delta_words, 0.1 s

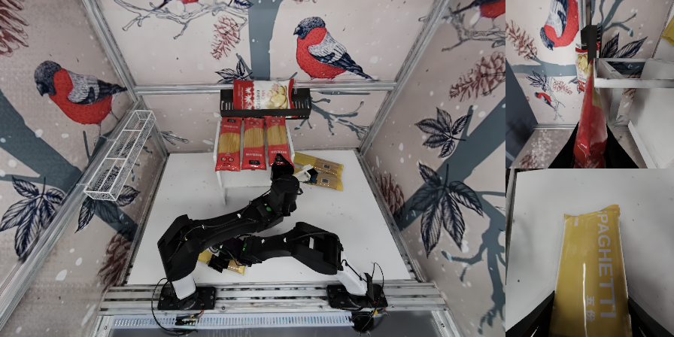R -176 886 275, -66 73 17, 26 0 97, 81. L 84 538 484, -4 -1 100, 0 100 1, 25. Camera 900, -1 77 64, 100 1 0

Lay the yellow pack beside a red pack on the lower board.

R right 5 down 12 near 3 tipnear 1 ccw 1 tipright 2 close 41 L left 2 down 14 near 2 tipnear 1 ccw 1 tipleft 1 open 40
